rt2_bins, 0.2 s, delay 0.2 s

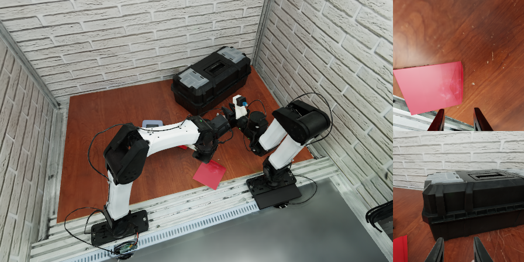R 325 -225 159, 97 26 -2, 26 -97 0, 32. L 156 -78 93, 17 -17 -97, 67 -71 24, 31. Camera -274 96 877, 57 -17 -80, -29 -96 0

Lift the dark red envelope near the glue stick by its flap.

0 128 128 128 128 128 128 165 131 123 115 128 128 131 167
